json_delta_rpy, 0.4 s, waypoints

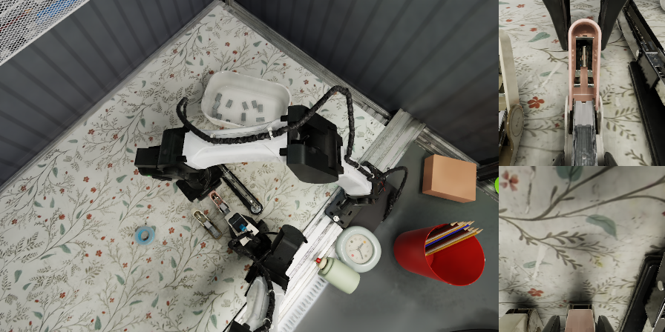R 306 -42 54, -18 3 -98, -13 -99 -1, 22. L 214 -30 12, 91 -11 -40, -12 -99 0, 27. Camera 139 -8 760, 18 -21 -96, -76 -65 0

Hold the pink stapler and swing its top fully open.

{"right": {"position": {"x": 1.4, "y": 1.4, "z": 5.7}, "rotation": {"roll": 0.7, "pitch": -0.6, "yaw": -0.1}, "grip": 0.21}, "left": {"position": {"x": -6.0, "y": 3.3, "z": -13.5}, "rotation": {"roll": 2.0, "pitch": 2.4, "yaw": -1.2}, "grip": 0.21}}
